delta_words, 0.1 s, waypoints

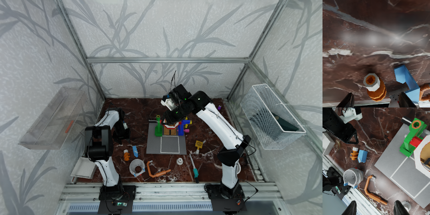R 29 591 396, -52 85 11, 75 39 53, 45. L -240 822 385, 13 95 -29, 99 -10 12, 52. Camera 894, 0 77 64, 100 0 0

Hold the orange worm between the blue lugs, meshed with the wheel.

R left 25 up 11 tipaway 6 ccw 4 open 1 L left 14 up 11 near 13 tipnear 9 ccw 9 tipright 11 open 1
